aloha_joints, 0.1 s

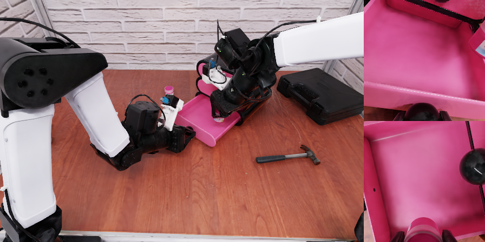R joints 34 102 74 -37 -1 -2, 347 -63 98, 33 24 -91, 59 -80 0, 33. L joints -35 112 29 58 12 -14, 325 31 32, 61 -67 -42, -60 -74 31, 30. Camera -128 33 502, 73 2 -68, 2 -100 -1
[-0.608, 1.954, 0.505, 1.011, 0.204, -0.243, 0.34, 0.595, 1.783, 1.298, -0.649, -0.018, -0.034, 0.37]

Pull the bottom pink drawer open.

[-0.592, 1.967, 0.489, 1.070, 0.217, -0.236, 0.21, 0.602, 1.836, 1.326, -0.592, -0.012, -0.029, 0.26]
